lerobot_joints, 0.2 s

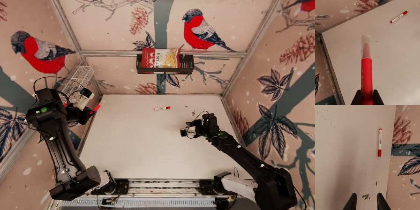R joints 19 67 41 -12 -14 -85, 318 -152 167, 64 47 -61, 64 13 76, 27. L joints 33 78 103 -85 33 51, 275 370 360, 64 -24 -73, -43 -90 -9, 14. Camera -100 46 874, 64 0 -77, 0 -100 1
{"right_j1.pos": 19.3, "right_j2.pos": 67.1, "right_j3.pos": 40.8, "right_j4.pos": -11.6, "right_j5.pos": -13.5, "right_j6.pos": -84.9, "right_grip.pos": 29, "left_j1.pos": 32.6, "left_j2.pos": 78.0, "left_j3.pos": 103.2, "left_j4.pos": -85.0, "left_j5.pos": 33.4, "left_j6.pos": 51.0, "left_grip.pos": 15}

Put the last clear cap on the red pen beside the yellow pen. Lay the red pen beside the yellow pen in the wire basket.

{"right_j1.pos": 19.3, "right_j2.pos": 67.1, "right_j3.pos": 40.8, "right_j4.pos": -11.6, "right_j5.pos": -13.5, "right_j6.pos": -84.9, "right_grip.pos": 30, "left_j1.pos": 36.6, "left_j2.pos": 80.6, "left_j3.pos": 107.4, "left_j4.pos": -85.6, "left_j5.pos": 30.2, "left_j6.pos": 49.6, "left_grip.pos": 0}
